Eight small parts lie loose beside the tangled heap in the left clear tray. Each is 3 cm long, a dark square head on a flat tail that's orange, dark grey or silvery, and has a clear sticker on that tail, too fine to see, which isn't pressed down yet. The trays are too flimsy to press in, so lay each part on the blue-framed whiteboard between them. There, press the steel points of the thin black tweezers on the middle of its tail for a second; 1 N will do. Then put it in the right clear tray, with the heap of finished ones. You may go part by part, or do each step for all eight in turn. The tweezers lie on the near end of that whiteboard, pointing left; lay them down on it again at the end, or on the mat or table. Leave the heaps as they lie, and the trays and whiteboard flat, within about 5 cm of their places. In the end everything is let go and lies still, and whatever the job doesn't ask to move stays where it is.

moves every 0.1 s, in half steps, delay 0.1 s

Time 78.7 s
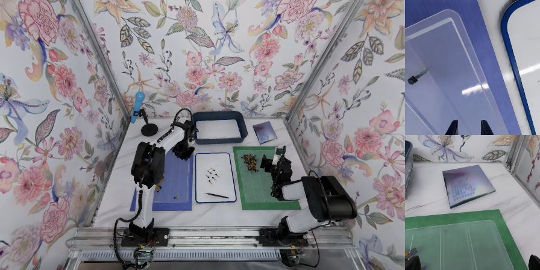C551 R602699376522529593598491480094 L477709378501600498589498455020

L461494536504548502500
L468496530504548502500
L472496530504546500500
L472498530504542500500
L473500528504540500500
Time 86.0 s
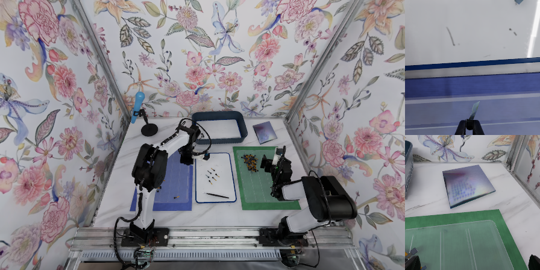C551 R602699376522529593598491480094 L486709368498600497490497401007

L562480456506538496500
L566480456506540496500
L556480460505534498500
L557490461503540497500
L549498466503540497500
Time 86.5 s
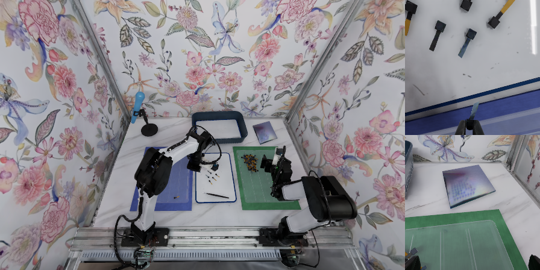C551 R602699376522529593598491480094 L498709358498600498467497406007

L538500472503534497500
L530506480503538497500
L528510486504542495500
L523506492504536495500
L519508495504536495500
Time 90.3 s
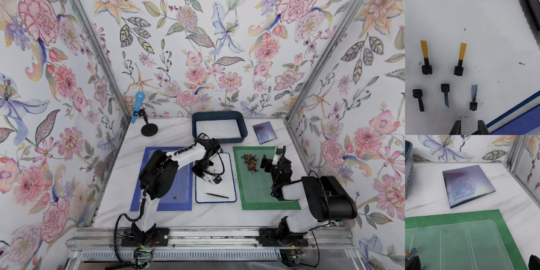C551 R602699376522529593598491480094 L503713354498600498434498425015

L456458471503450497500
L438464457503446497500
L426472448503444497500
L443484465503456497500
L446490469506456496500
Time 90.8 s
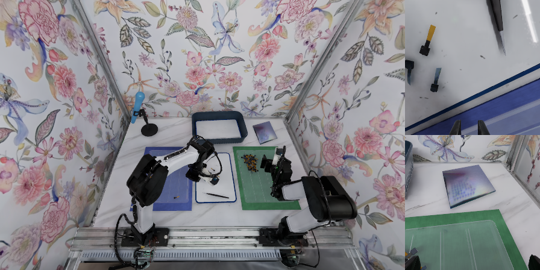C551 R602699376522529593598491480094 L493709345497600497456496410015

L447492467506454496500
L451492471506460496500
L448488470509458495500
L445490466509454495500
L450494468506462496500
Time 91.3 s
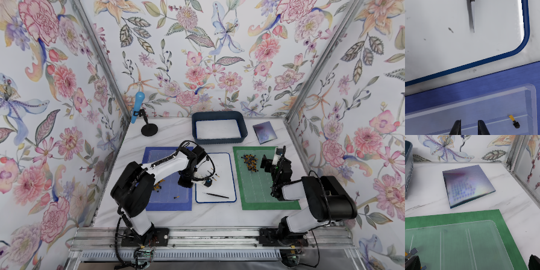C551 R602699376522529593598491480094 L484708337498600497476497403015

L450492470506460496500
L451494471506460496500
L448498468505460498500
L457504473505462498500
L464510478505464498500
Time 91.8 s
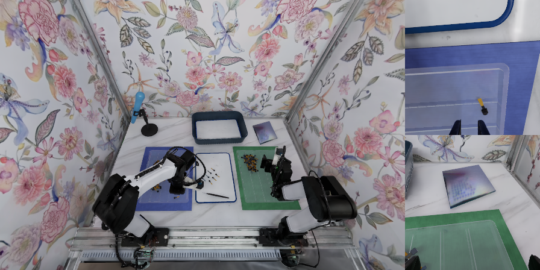C551 R602699376522529593598491480094 L475708330499600498497498400015

L466516482504466500500
L473514487505470498500
L484508498508476497500
L488508502508476497500
L490512502508476497500
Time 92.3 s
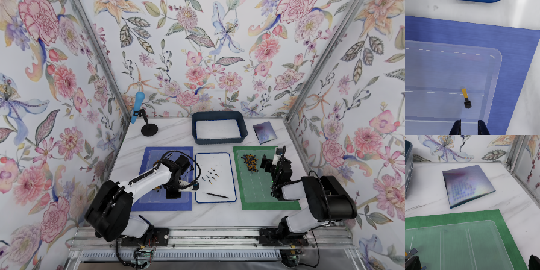C551 R602699376522529593598491480094 L470710326498600497510497401015

L488514502508472497500
L488516502508472497500
L490514504508472497500
L493508506508478497500
L495504507508484497500
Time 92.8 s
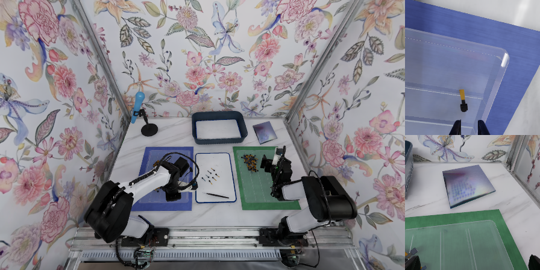C551 R602699376522529593598491480094 L469713325498600496522497403015

L495502507508490497500
L495502507508492497500
L493502506508492497500
L494500504508492497500
L496500505505494498500
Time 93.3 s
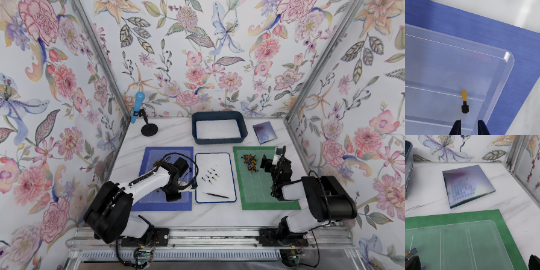C551 R602699376522529593598491480094 L469713325499600498525498403015

L498500506
L498502504
hold
hold
hold
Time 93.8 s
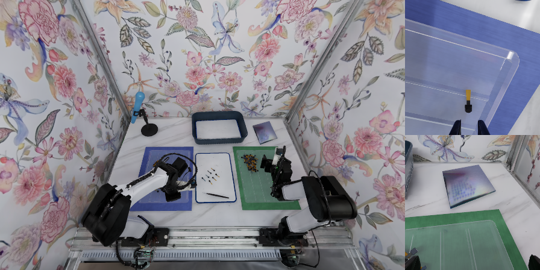C551 R602699376522529593598491480094 L469713326500600500527500404015

L506504500
L516506502500498500500
L522508505
L527510507500496500500
L523516507
L518520510
L511522509
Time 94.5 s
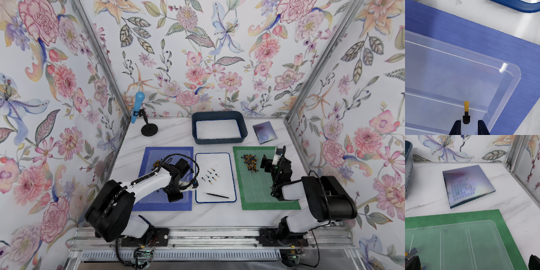C551 R602699376522529593598491480094 L471715327500600500530500405015

L509524504
L506518500
L506510500
L498506499
L491506496
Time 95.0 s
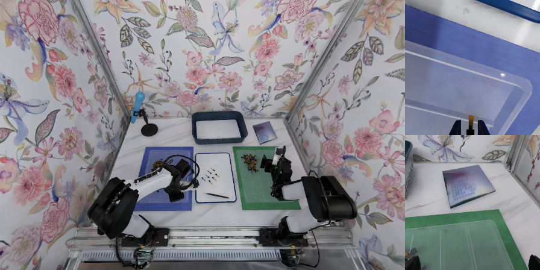C551 R602699376522529593598491480094 L472718328501600501531501405015

L485506494
L485502494
L482502492
L480502490497506501500
L486502492497506503500
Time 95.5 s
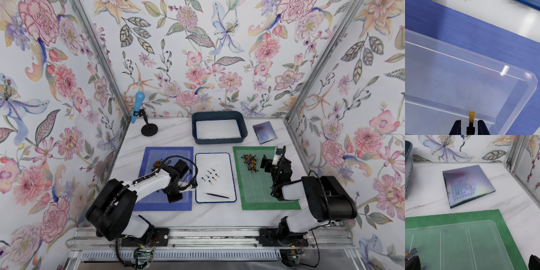C551 R602699376522529593598491480094 L469718327501600501532501405015

L490502492497506503500
L497498497499506502500
L498498495499506502500
L498498495497506501500
L498498495497506501500
L498498495
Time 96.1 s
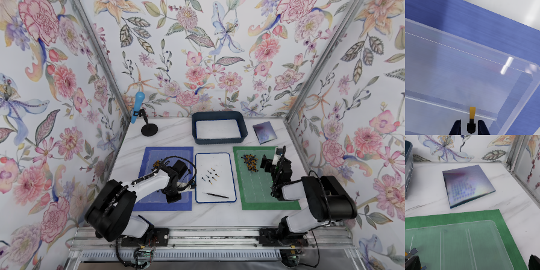C551 R602699376522529593598491480094 L468719327500600500531500405015

L499498497
hold
hold
hold
hold
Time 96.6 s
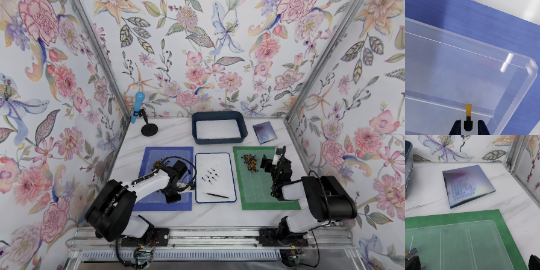C551 R602699376522529593598491480094 L468719326499600499529500404015

hold
L501498503501500498491
L501500503501500498491
L501498503
L504498502
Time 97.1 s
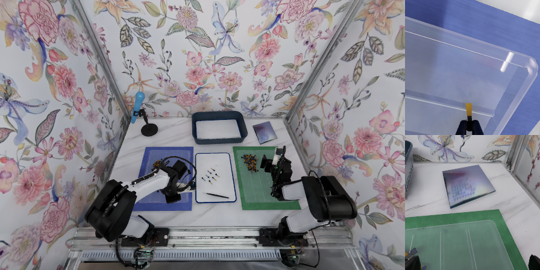C551 R602699376522529593598491480094 L468719326499600499529499404006

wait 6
L502488501
L502476501
L502464501
L501458498
L506458496497514503500
L513460495497530503500
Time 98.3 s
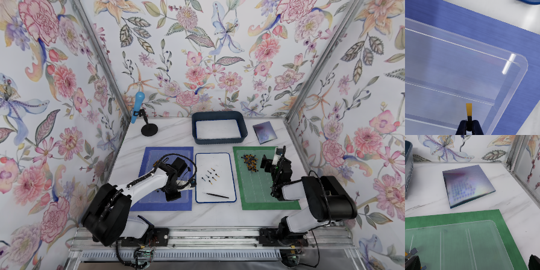C551 R602699376522529593598491480094 L469712328501600502528501404006

L533468503496542505500
L552474511496550505500
L568488520493550506500
L572502526493548506500
L560508518493538506500
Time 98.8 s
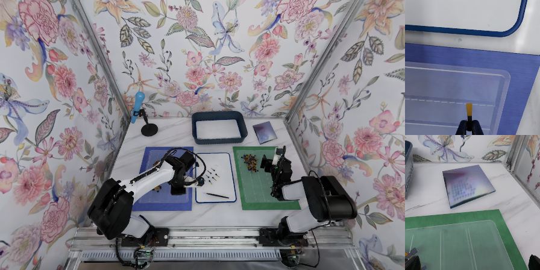C551 R602699376522529593598491480094 L480706332502600502501502400006

L561510519496538505500
L567508521497538503500
L562508522497536503500
L566510523496536505500
L569510522496538505500
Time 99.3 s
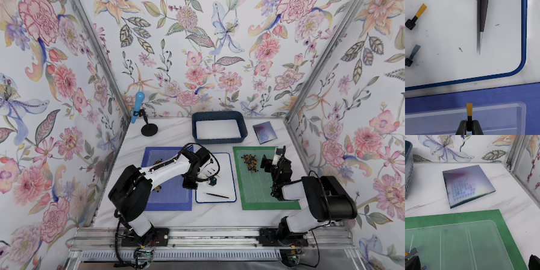C551 R602699376522529593598491480094 L494706338502600502480502402006

L562512517496536505500
L557520515496538505500
L547526511495540507500
L539528510492536508500
L531536504495540507500
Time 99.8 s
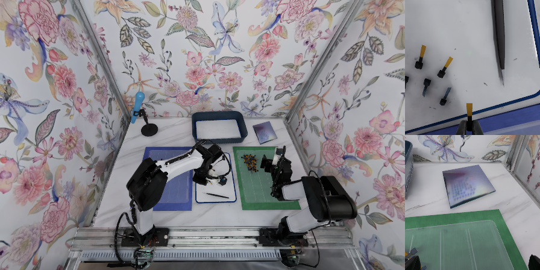C551 R602699376522529593598491480094 L507707344502600503459503409006

L522540500495542507500
L514536497495536507500
L512536498496536505500
L509536499497534503500
L507536499497532501500
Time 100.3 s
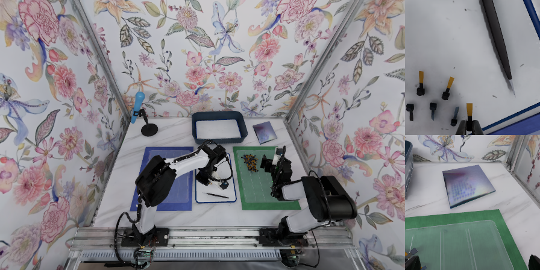C551 R602699376522529593598491480094 L509710344501600501441501419006

L506538496497528503500
L501542492497520503500
L498546490496514505500
L496548488495510507500
L496542488493506506500
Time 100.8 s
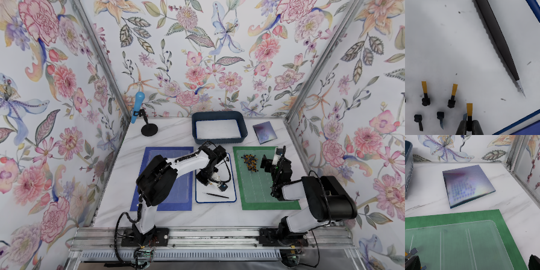C551 R602699376522529593598491480094 L510713345502600503433503426006

L496538488493504506500
L495534487493504506500
L493532486493504506500
L493532486493504506500
L494532484492502508500
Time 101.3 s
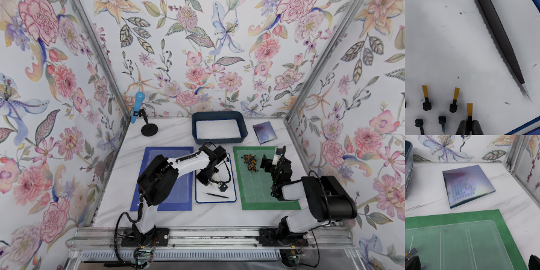C551 R602699376522529593598491480094 L510714346502600503432503427006

L495526487493502506500
L498514490
L500504496
hold
hold
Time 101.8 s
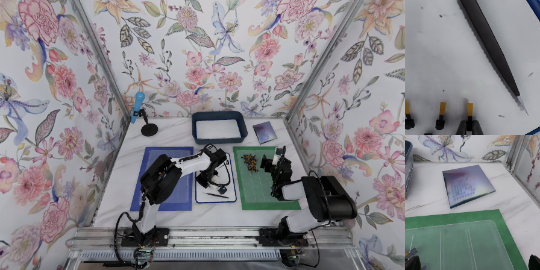C551 R602699376522529593598491480094 L510717344500600499431499427006

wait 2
R494502498494486498460 L500486500502500501515
R490502494491472496460 L500474500502500501515
R474504485485458494460 L500460500500500500510
R454508476483450493469 L499448502
R423520466480446492478 L492448508503494499500
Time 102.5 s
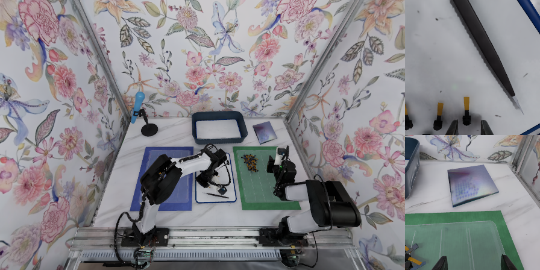C551 R601697376511531594599489492031 L510716343499600498431498428020

R406534454475446492493 L481456509503488497500
R423538457477458493500 L479464509503488497500
R422536454479462493500 L465464511503486497500
R421536450481464494500 L448468511503482499500
R418534446481464494500 L437470511502480501500
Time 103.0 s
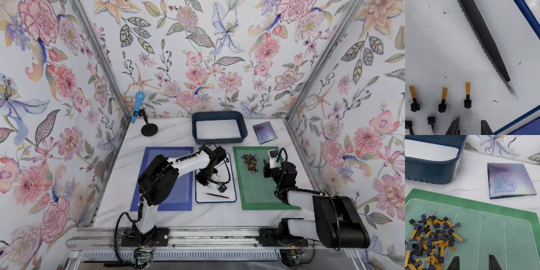C551 R587699369488539591597485519024 L507713344499600499433499425020

R417532444483464495500 L428468511503480499500
R418534442481466494500 L420466514503482499500
R419536440481466494500 L414466514503482499500
R419532440482468492500 L411466517503484499500
R422528442482468492500 L410466512503488499500
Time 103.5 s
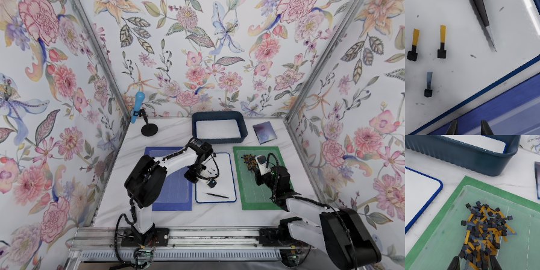C551 R570701360469545584590485541024 L492710347500600499443499418020

R425524441482470492500 L409468510503488499500
R431522443482472490500 L407468509502490501500
R429516447482474490500 L407468509502490501500
R430508454484474491500 L408470507502490501500
R429500457486476492500 L407472505502490501500
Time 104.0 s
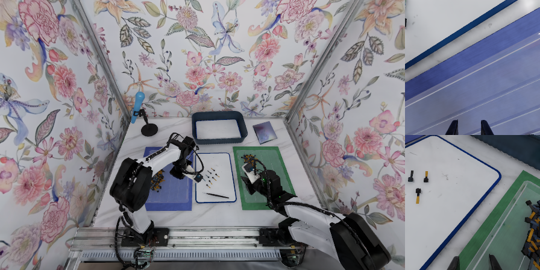C551 R553704349453555569576486563024 L475706350500600499451500413020

R429498457488476493500 L408472503501490503500
R430500456487476495500 L412472504501490503500
R432506456485476494500 L419474501501490503500
R429506457486476492500 L426476500501490503500
R432502461486476492500 L434478496501492503500
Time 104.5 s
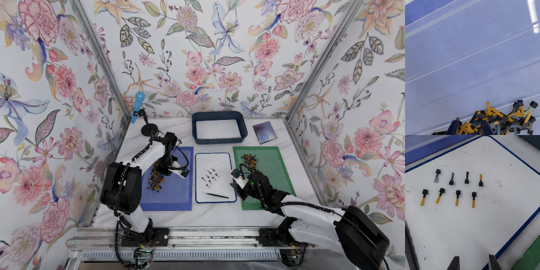C551 R538704339442561555561488578024 L459703353501600500459500409020

R434506462486474492500 L448480494501490503500
R443510465487474495500 L462480493501490503500
R449516466487474495500 L471482492501490503500
R456518466487472495500 L477484493501492503500
R460514472488470497500 L482484492501494503500
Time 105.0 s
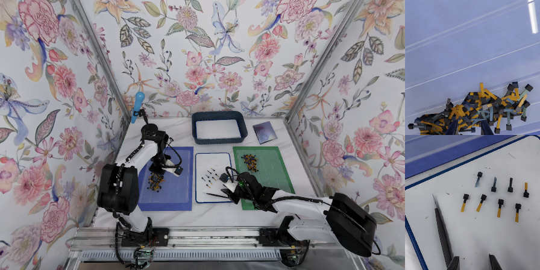C551 R527707333438567541549492587024 L453703353501600500464500407020

R464510476490470498500 L486484492501494503500
R469508476490474498500 L488484493
R476504479492478499500 L487484495
R481508483492478499500 L487484495
R485512485493474497500 L489486495
